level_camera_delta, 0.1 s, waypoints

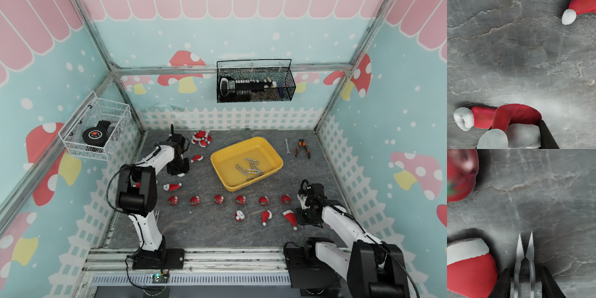R 360 868 281, 3 99 15, 100 -3 2, 29. L -219 811 495, -2 99 14, 98 0 18, 34. Camera 884, 0 78 63, 100 0 0

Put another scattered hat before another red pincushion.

R500500500499500500493 L528502434501500500494
